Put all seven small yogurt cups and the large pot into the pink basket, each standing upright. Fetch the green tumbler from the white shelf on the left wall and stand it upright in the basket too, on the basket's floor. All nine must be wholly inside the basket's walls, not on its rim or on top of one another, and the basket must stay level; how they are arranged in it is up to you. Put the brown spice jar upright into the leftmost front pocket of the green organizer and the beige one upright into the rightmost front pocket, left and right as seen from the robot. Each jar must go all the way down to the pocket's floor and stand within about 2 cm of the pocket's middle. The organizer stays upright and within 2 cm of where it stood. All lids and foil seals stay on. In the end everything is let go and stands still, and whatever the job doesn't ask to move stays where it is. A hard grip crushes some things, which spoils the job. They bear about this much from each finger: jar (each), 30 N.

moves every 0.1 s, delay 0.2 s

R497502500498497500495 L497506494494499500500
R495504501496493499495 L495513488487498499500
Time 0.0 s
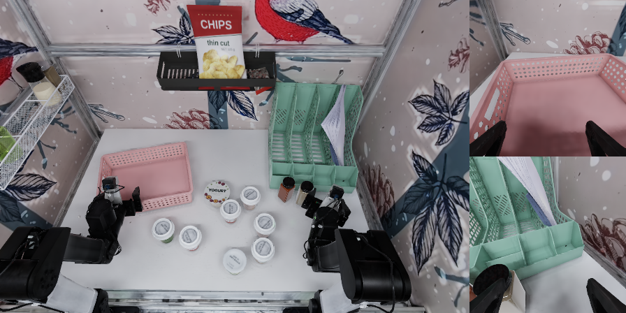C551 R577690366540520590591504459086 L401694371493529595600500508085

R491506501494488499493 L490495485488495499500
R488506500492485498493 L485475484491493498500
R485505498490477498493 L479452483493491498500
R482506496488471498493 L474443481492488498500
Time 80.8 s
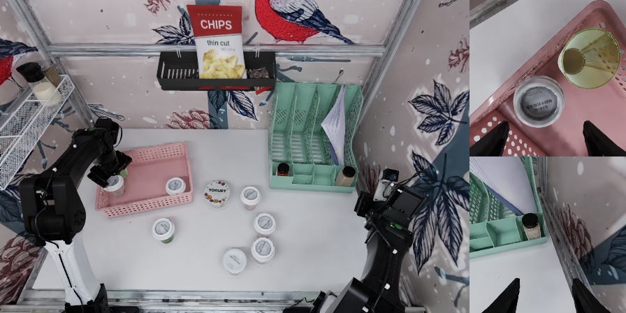C551 R602674355525558577596497472054 L391694381480596519552493585079

L568470501534524514500
L569469500535524513500
L569469499536524512500
L570468497536524511500
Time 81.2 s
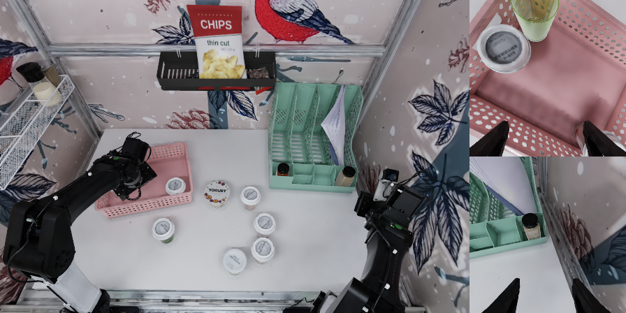C551 R602674355525558577596497472054 L414692374480587545576484563079

L571467496535523511500
L572466495535523510500
L573466493535524509500
L573466490534524508500
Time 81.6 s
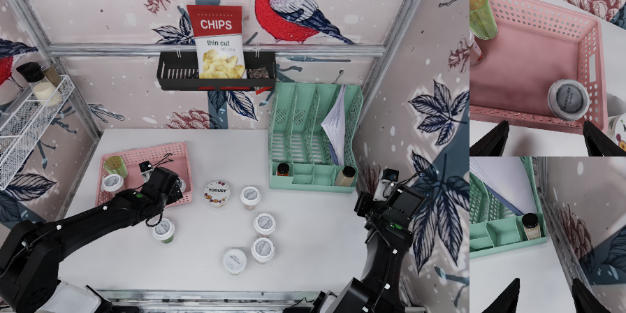C551 R602674355525558577596497472054 L438692367490570570594483530079

L572466490533524506500
L572468491532523504500
L558479496528519502500
L547487499525516499500
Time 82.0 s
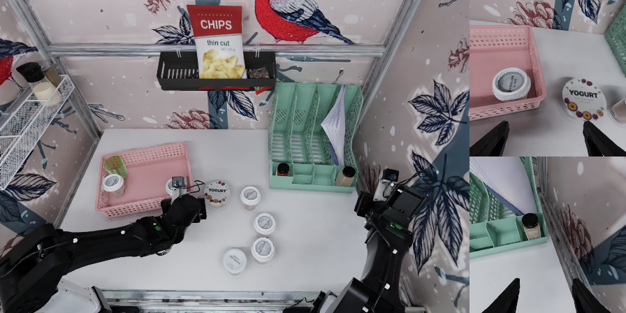C551 R602674355525558577596497472054 L461690360509550586599490495079

L533500506517509496500
L527511511511503494500
L520515512507501494500
L515515512505500495500
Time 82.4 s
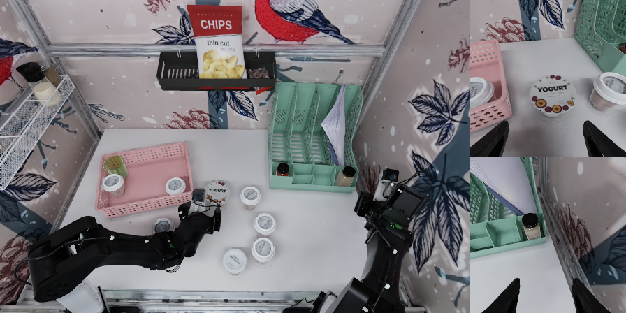C551 R602674355525558577596497472054 L473695358521538590597499477079

L512503511505500495500
L510496510505500495500
L510489508505500494500
L509487507505500494500
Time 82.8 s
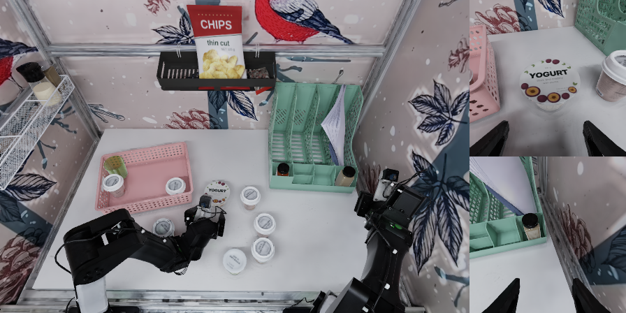C551 R602674355525558577596497472054 L475706359521540589597502476079

L509486507504500494500
L508486507504500494500
L508487506504500494500
L508487506504500494500
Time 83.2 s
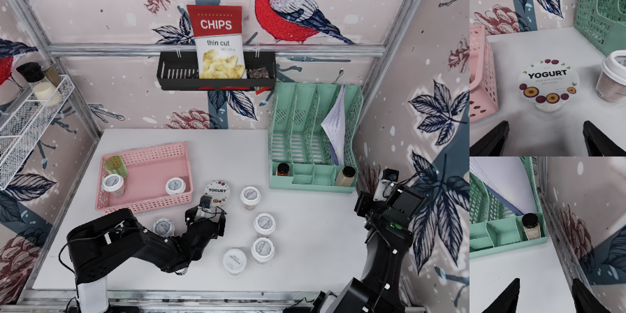C551 R602674355525558577596497472054 L476706360521539590597502476079

L507489505503500495500
L505493503502500497500
L502497501
hold
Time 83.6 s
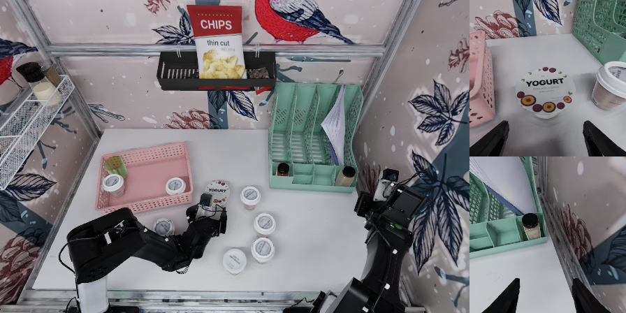C551 R602674355525558577596497472054 L477704361523536591597499476079

hold
hold
L502504503501500498505
L504506506503501496505
L504520511502501497500
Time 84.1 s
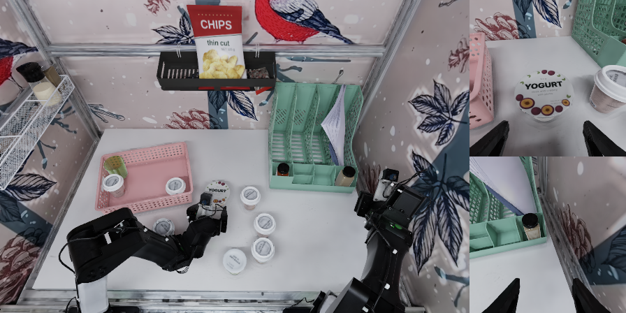C551 R602674355525558577596497472054 L478703361523535591597498476080

L504530515501502499500
L505529522500502500500
L505523527499502502500
L507509528
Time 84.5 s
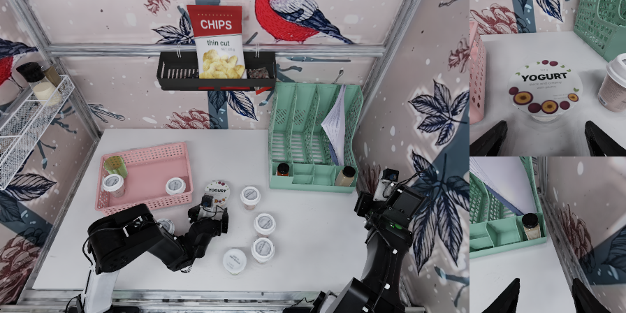C551 R602674355525558577596497472054 L478712365523535591597498477083

L508502526501501500500
L506501517
L503503511500501500500
L500504504
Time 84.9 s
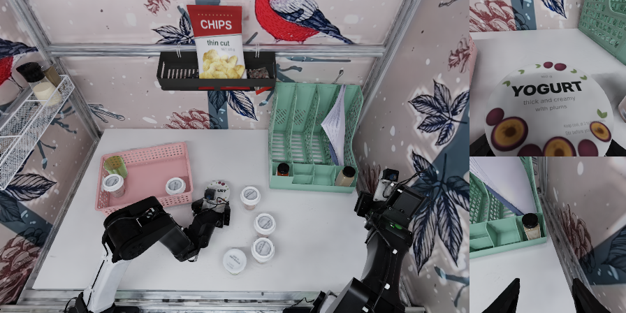C551 R602674355525558577596497472054 L479716374522534591597497477083

L500505501
L501503499
L501503499
L501502499
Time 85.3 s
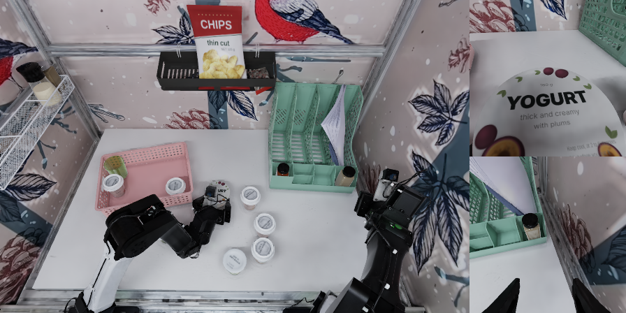C551 R602674355525558577596497472054 L480716376522534591597497477083

L501502499
L500502499
L500502499
L500502499
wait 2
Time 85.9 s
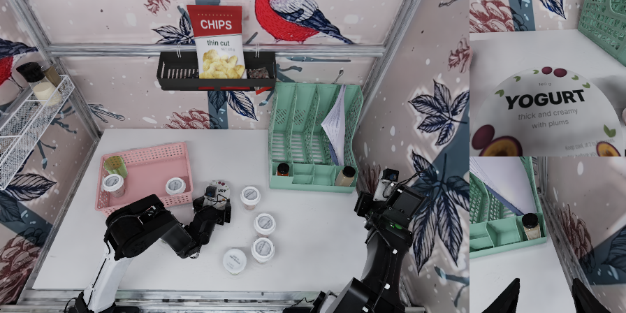C551 R602674355525558577596497472054 L480716376523534591597497477083

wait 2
L500501500499500501495
L500501500499500501495
L500501500499500501493
L500499500500500500493
L500498500500500500493
L500498500500500500493
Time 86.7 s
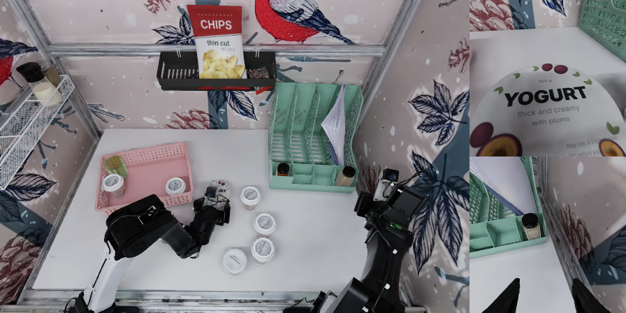C551 R602674355525558577596497472054 L480717376523536591597498476076

L500498500500500500493
L500498500500500500493
L500499500500500500493
L500499500500500500493
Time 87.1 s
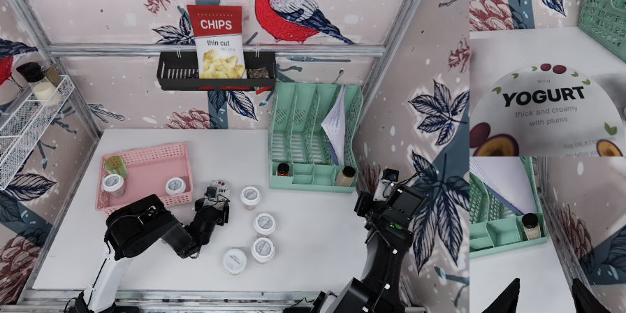C551 R602674355525558577596497472054 L480717376523536591597498476068

L500499500500500500495
L500499500500500500495
L500499500500500500506
hold
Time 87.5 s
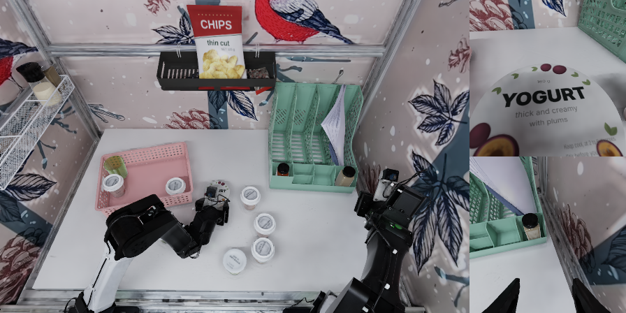C551 R602674355525558577596497472054 L480717376523536591597498476067

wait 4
L500497498498502502500
L499495496496504504500
L499482493494507505500
L498470492494510505500
L498449492496512503500
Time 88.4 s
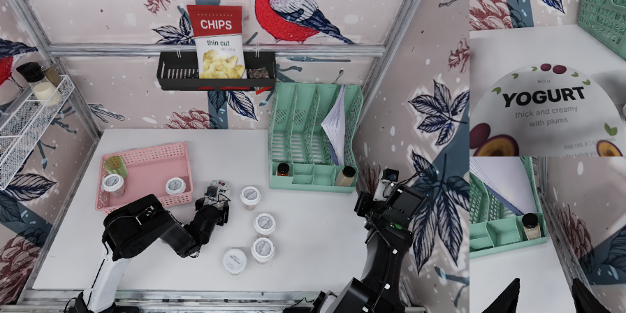C551 R602674355525558577596497472054 L480717376523539589597500474067

L501432496498512499500
L501427500501513496500
L501431504503513495500
L495447512503515495500
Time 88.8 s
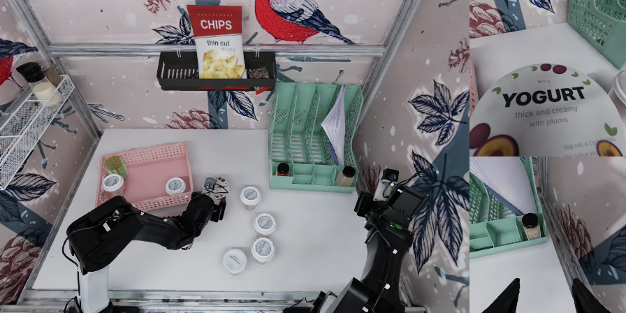C551 R602674355525558577596497472054 L479703373531546583593502464067

L491456518504516495500
L479467528504518495500
L470471534505520494500
L461473541505521494500
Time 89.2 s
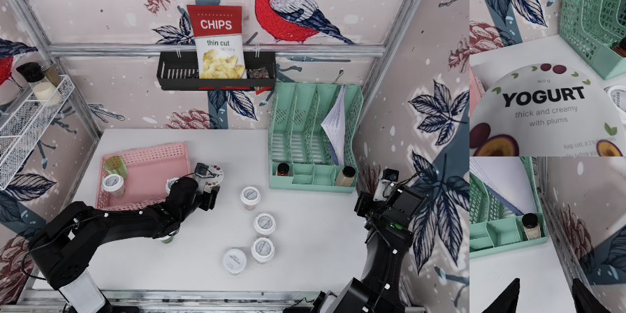C551 R602674355525558577596497472054 L473691377541547578589500454067

L456473544505521494500
L457475546506522494500
L457482546506521495500
L462493541506520497500
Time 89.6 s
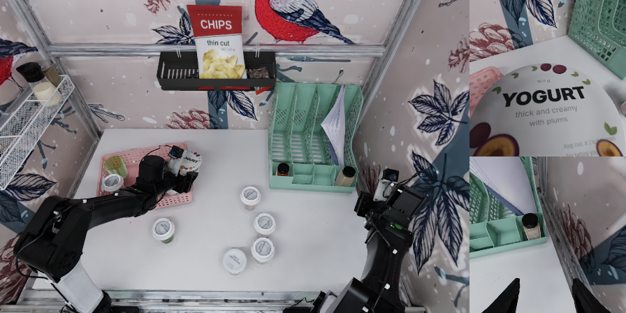C551 R602674355525558577596497472054 L453688392549548573584495446067

L467497538508518498500
L477507533510513498500
L484514529512509498500
L494526520511506498500
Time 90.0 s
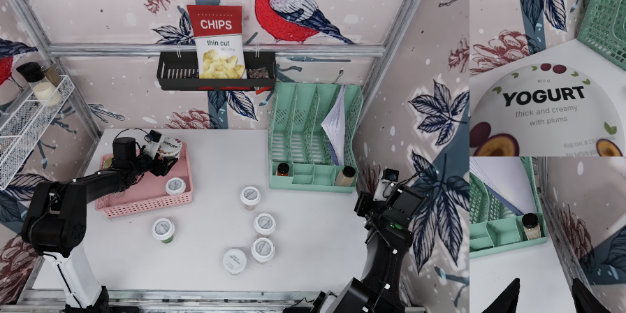C551 R602674355525558577596497472054 L435689407557546568578494438067

L499530515511505499500
L504524511511504499500
L505521507509504498500
L504513504508504498500
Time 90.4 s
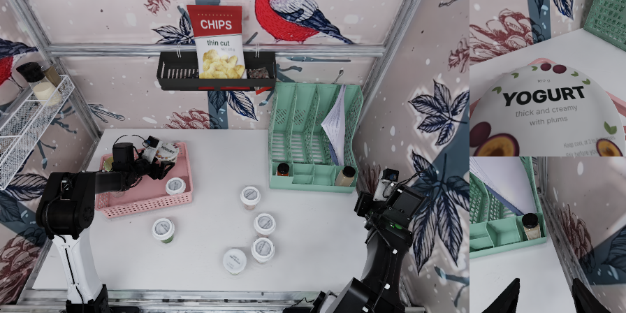C551 R602674355525558577596497472054 L431703411559546566577493436067

L504507503507504498500
L504499503507503498500
L504494504507503498500
L504493504507503498500
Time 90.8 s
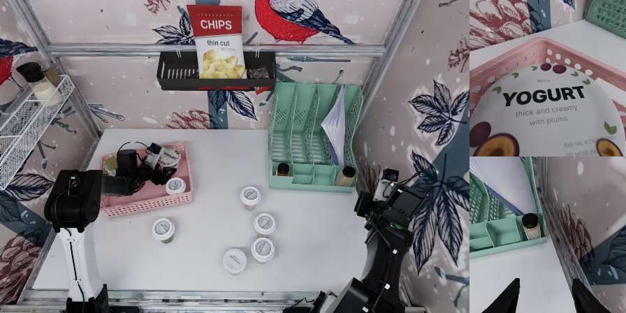C551 R602674355525558577596497472054 L431710411560547565576492436067

L504494504507503498500
L504494504507503498500
L504494504507503498500
L503495503506502499500
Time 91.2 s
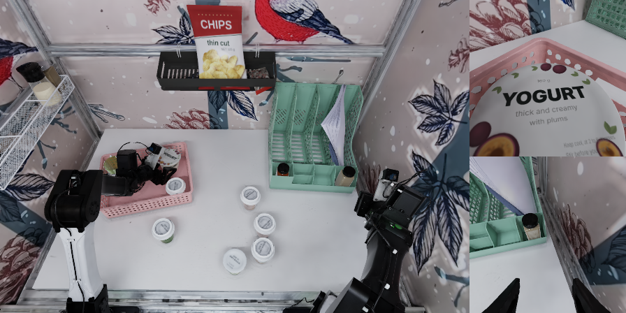C551 R602674355525558577596497472054 L431710411560546565576493435067

L502494502505502499500
L501494502503501499500
L500496502
L499498502
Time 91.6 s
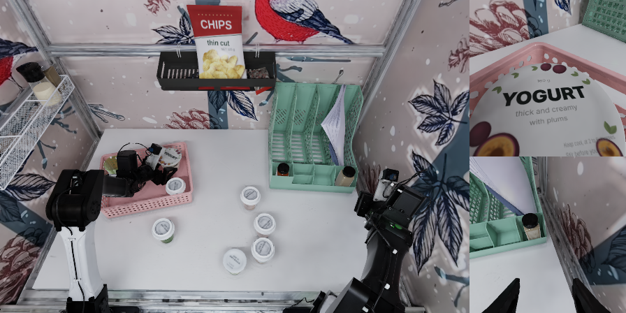C551 R602674355525558577596497472054 L432710411562543566574494433067

hold
hold
hold
hold
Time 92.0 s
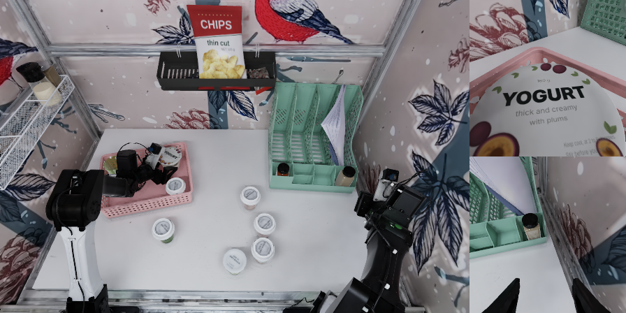C551 R602674355525558577596497472054 L432709412563541566574495433067

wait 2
L502503506501499501500
L505507511
L508512514
L508514515
L508512510
L507510506501499500500
